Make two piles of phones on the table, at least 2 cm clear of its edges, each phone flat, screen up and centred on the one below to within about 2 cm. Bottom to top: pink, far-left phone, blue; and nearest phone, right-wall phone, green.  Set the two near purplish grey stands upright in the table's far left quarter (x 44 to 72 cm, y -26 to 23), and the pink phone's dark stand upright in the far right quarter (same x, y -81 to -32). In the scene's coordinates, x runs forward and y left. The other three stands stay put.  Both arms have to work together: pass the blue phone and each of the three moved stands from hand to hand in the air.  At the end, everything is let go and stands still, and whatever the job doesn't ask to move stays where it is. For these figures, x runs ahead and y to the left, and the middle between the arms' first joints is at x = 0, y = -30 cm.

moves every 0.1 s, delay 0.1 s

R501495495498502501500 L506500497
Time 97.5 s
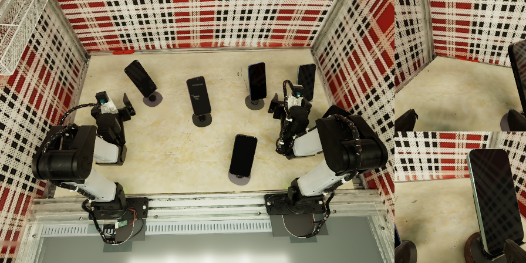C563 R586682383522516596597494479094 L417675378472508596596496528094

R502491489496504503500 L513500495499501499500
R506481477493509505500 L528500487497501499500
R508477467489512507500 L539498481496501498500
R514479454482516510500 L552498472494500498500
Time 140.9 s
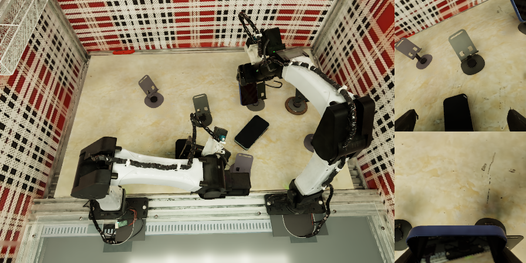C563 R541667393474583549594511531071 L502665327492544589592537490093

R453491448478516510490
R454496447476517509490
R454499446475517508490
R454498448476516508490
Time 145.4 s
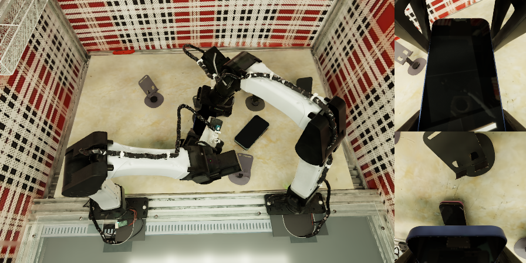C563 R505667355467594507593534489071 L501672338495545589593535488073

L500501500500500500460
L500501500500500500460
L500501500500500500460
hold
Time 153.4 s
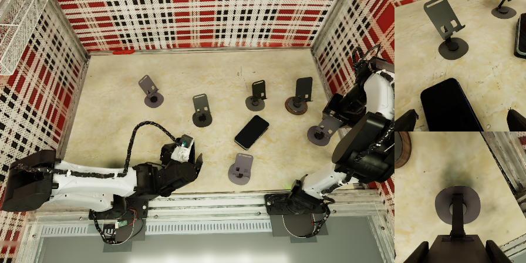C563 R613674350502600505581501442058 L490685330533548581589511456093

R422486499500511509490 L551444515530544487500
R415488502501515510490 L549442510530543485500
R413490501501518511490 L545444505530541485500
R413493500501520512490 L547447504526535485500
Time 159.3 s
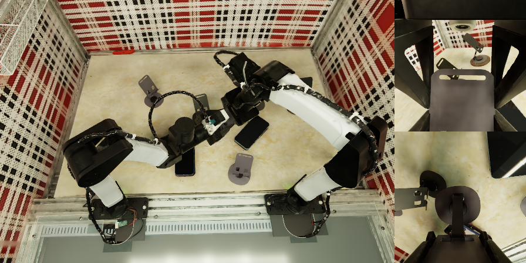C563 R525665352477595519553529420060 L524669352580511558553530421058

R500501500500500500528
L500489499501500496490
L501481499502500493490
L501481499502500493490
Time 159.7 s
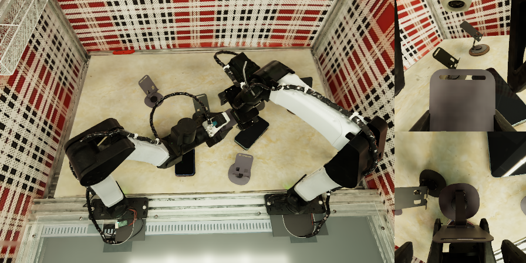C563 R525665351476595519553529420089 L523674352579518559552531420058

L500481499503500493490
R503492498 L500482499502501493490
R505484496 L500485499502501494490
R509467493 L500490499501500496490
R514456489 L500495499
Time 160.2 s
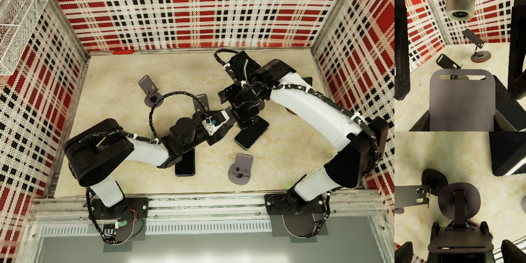C563 R525662352476595520553530421089 L523670352580512559554530421058

R519460482497498498500 L496497504
R523470476495494496500 L493497509
R529491467492488493500 L485490520499499499490
R532504462491482493500 L478486531498499498490
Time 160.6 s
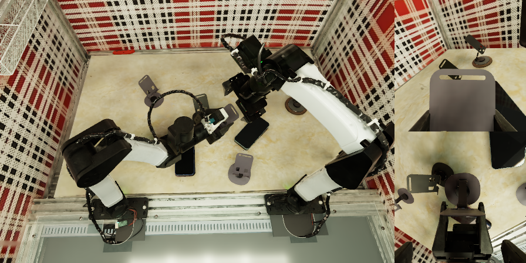C563 R527649349474594521555532423089 L522667353580509560555530422058

R535516455489474492500 L470480544498499497490
R538523449488469491500 L467474551497500496490
R532532450486465491500 L464474555496501495490
R526537452486462491500 L463477555495502495490
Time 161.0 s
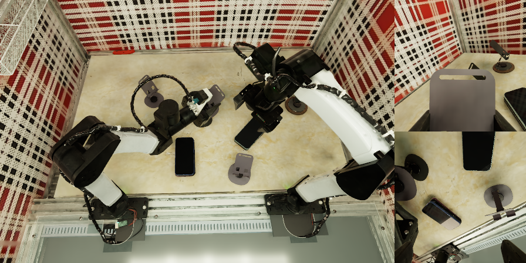C563 R537652338477597509572523435089 L510659369576503565562527426058

R520538457486464492500 L461488555494504496490
R518535461486467493500 L461499556492504497490
R507524470488471494500 L461514559490504498490
R497516477489474494500 L462525560488504499490
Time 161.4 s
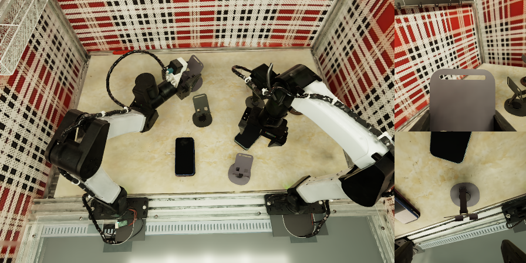C563 R543663327486599491591509459089 L493647390572495569568523430058

R488515483489479495500 L460530559487504499490
R485518487489483494500 L458529559488504498490
R491519489492490496500 L455530557488504497490
R496518490495494498500 L453532556488503497490
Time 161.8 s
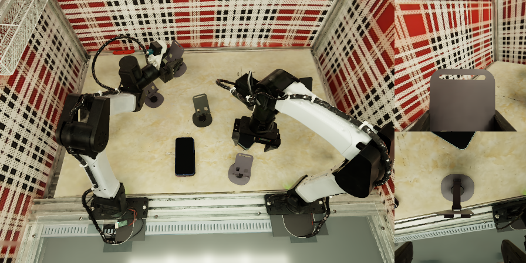C563 R539668323494598481598502479089 L476650410571496570570517430058

R501513492497498499500 L450537553488503497490
R503509492497499498500 L447540551487502496490
R503504493497499499500 L444544547487502496490
R504503493497499498500 L442548544486501495490
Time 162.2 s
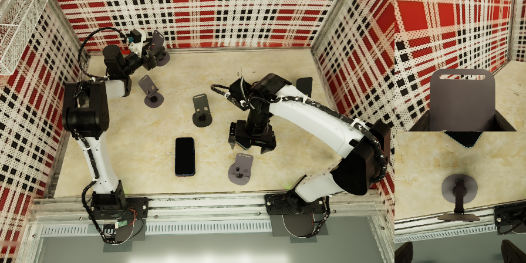C563 R537671322494598481598502482089 L457655428569495572572512431058

R505503493496500498500 L443554538487501495490
R506503492496500498500 L446560533487500495490
R505503493496500498500 L461566522487501496490
R505502494497500498500 L474568513489501497490
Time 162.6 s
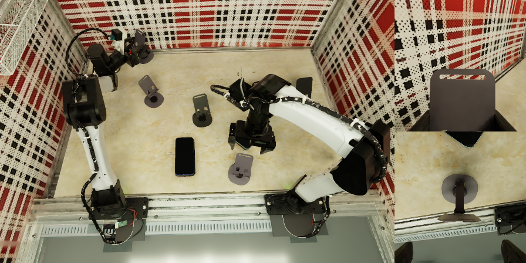C563 R538672322495598480598502482089 L437665440567495574575505434058

R504500496 L490558506491503498490
R503500496 L498546503494503499490
R502500497 L502530501496503499490
R502500498 L502519501497502500490
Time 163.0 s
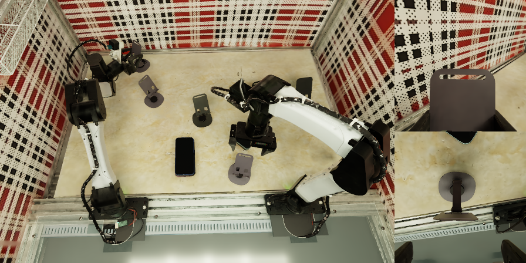C563 R538672321496598478598500482089 L431679442566499575575499434058

L501515501497501500490
L501517502496501500490
L501518502496501500490
L501518502496501499490
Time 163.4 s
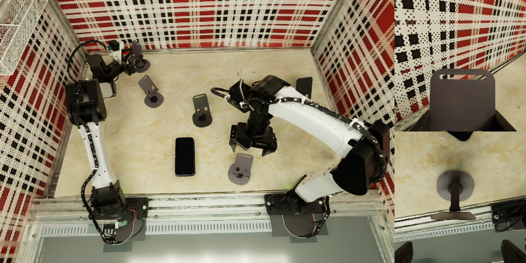C563 R539672321496597478598500482089 L431679442567498575575500433058

L501518501495501499490
L501517500495501499490
L501511500496501500490
L500505500
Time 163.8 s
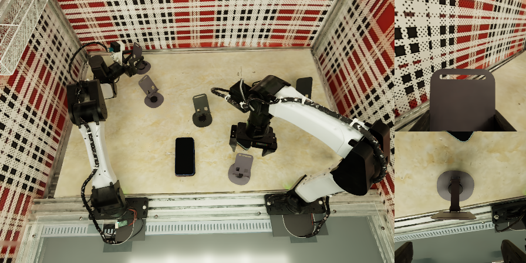C563 R539672321496597478598500482089 L431682442567499574574499433058

hold
hold
hold
hold
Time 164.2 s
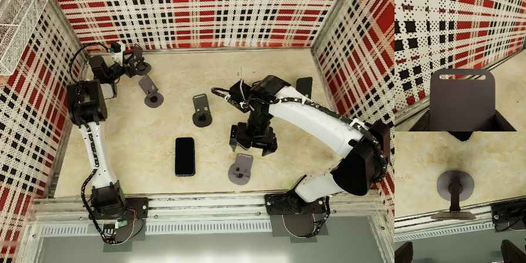C563 R539672321496597478598500482089 L431684442567501574574497433058

hold
hold
R496509500
R492519499
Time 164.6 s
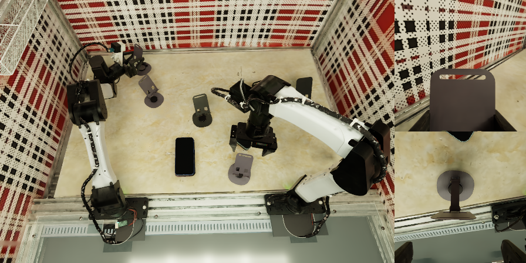C563 R539673320496597478598500482089 L431684442568501574574497433058

R491524499
R490524501
R490519503502501502500
R490514504502501502500
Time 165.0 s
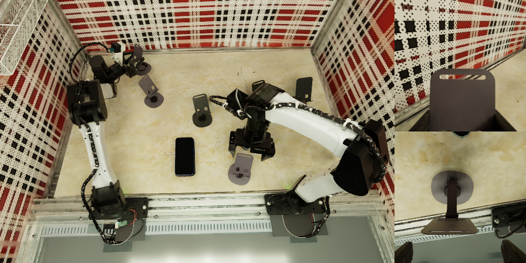C563 R539679318498597476599498484089 L431684442568501574574497433058

R491511504502501502500
R492511503
R493511502 L500506500
R493511502 L499514500499499500490
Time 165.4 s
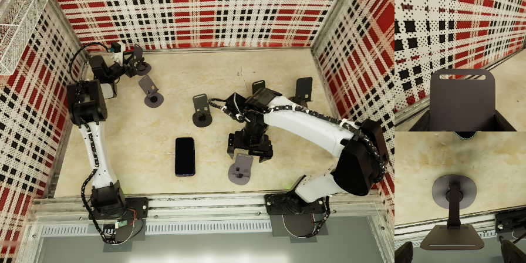C563 R538682318498597477599499484089 L431684442568501574574497433058

R493511502 L499517500498499500490
R494511501 L499519499
R494508502 L499515499
R494505503 L499511500
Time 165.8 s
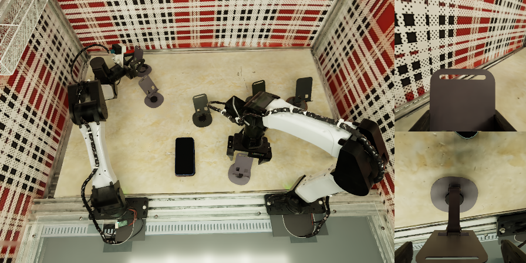C563 R538685318498597477599499484089 L431687442568502574574496433058

R493503503 L499508500
R494503503 L499507500
R495503502 L499507500500499501533
R496503502 L499506500500499501533
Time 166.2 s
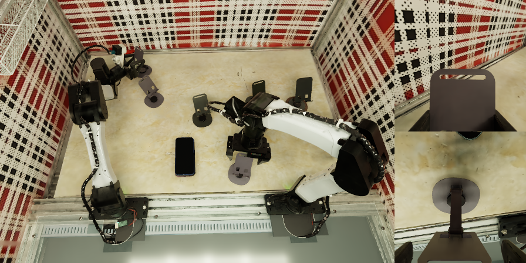C563 R537685318497597478599500484089 L431687442568502574574496433060

R497502501 L499506500500499501528
R498502501 L499507500
L500508500
L500508499
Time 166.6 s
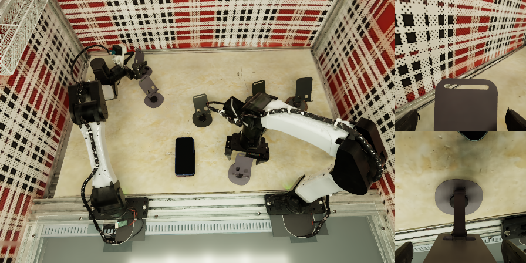C563 R536686318496597478599500483089 L431687442568501574574498432090

L500508499
R500499500500500501460 L499506499
R500499500500500501460 L500505499
R500499500500500500460 L500505499
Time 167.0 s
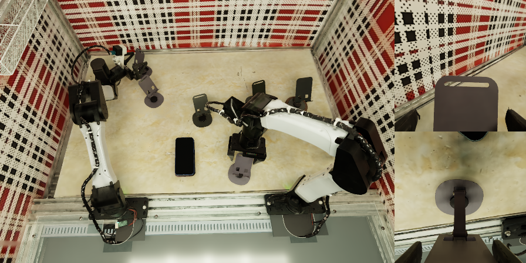C563 R536686318496597478599500483065 L431687442567501574574498433090

R501499500500500500460 L500505499
R501499499500500500460 L500505499
R501499499500500500460 L501505499
L494504492
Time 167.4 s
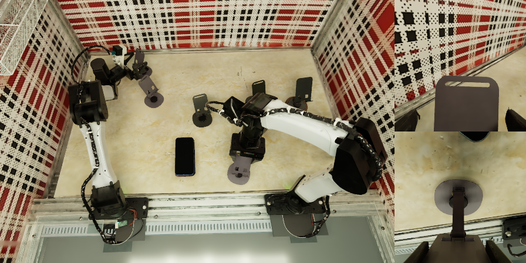C563 R536686318496597478599500483058 L431687442567502574574498433090

L488504486
L480498476
L470484469503501501500
R501491499 L471458462507502504500
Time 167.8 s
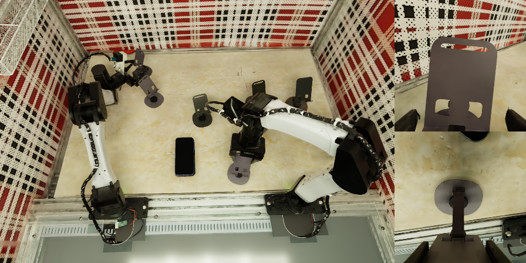C563 R536686318496597478599500483058 L429697437566507574575490434090

R501482499 L479431459512504507500
R499467501 L495412452514505510500
R496454504501501502490 L507408446514507512500
R487458511502505504490 L518423438512507514500
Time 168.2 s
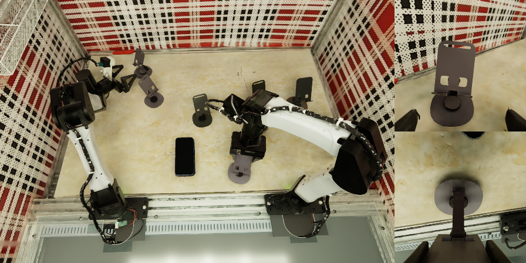C563 R535681319496597478599500483058 L422686423565509575576494435090

R481467515502508504490 L524441434511506514500
R468480525502513506490 L531463431508505515500
R456488536503517508490 L537477431507505515500
R445491546505520511490 L541482432508504516500
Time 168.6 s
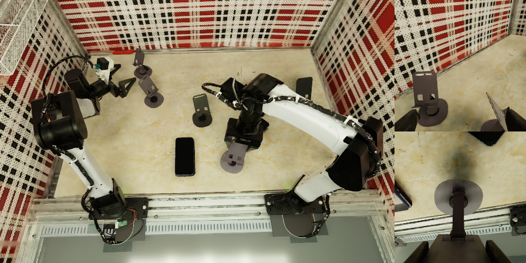C563 R529671325489598483597507476058 L430669402567512573573510432090

R437489552507522514490 L543484434509504517500
R433487557509523517490 L542486434510503517500
R431487558510524518490 L539489436510502517500
R431488560510524518490 L537494438509501515500
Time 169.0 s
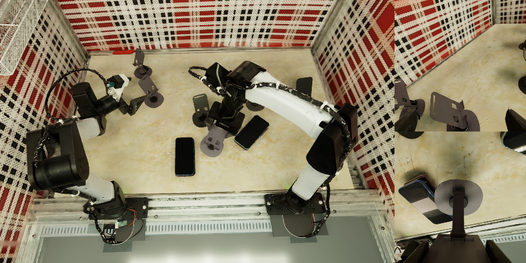C563 R512669339477597491589517457058 L445665380568518571566526430090

R430487561510524519490 L535497441508501514500
R433488562511523519490 L531501453507500512500
R437487563511522518490 L527503463505500510500
R446487557511519516490 L524507484503498508500
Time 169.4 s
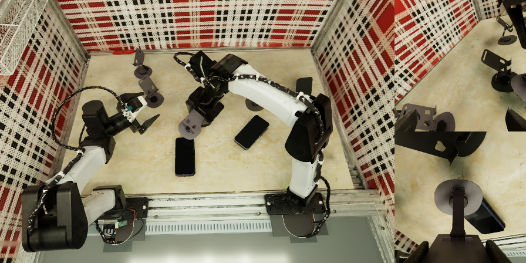C563 R495669354465594502574529440058 L458664360569520569558542430090

R453486552512517515490 L523510499501497505500
R464487540511513513490 L517508511501496503500
R470485532510510511490 L511502515502496501500
R476484525509506509490 L503493513504496499500
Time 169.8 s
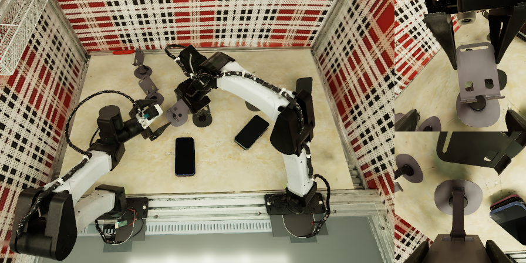C563 R485670365459590512562537431058 L468670358569527567553544428090

R480484521509504508490 L501482510507497498500
R484485517508502507490 L500478507508498497500
R485485516508501507490 L501479505507499497500
R485485515508501507490 L502480504507500497500
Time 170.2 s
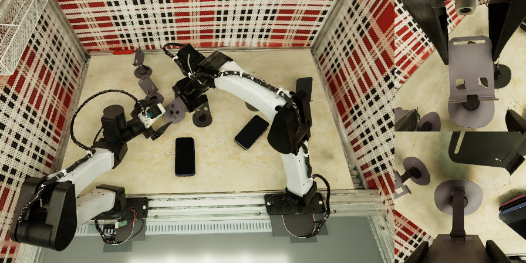C563 R483670367458590514559539429058 L467672360566529569555545429090

R485486515508501507490 L502481503506500497500
R486487514508501506490 L502482503505500497500
R489490511506500505490 L502485502504500498500
R493494507504500503490 L501488502504500499500
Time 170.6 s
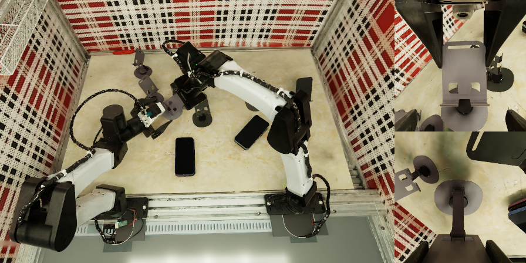C563 R480667369454587518556544430058 L467670360566526570555546431090

R497497504 L501491502
L500495502
hold
hold
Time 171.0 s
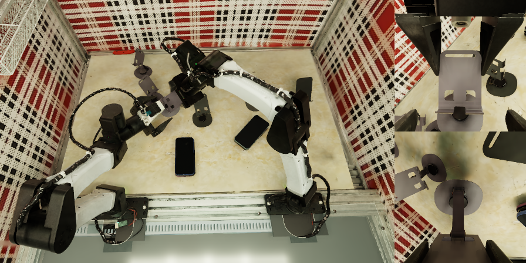C563 R479666370453586520555547431058 L468667361567523571556547432090

hold
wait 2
L506504506
L513506513
L516508517
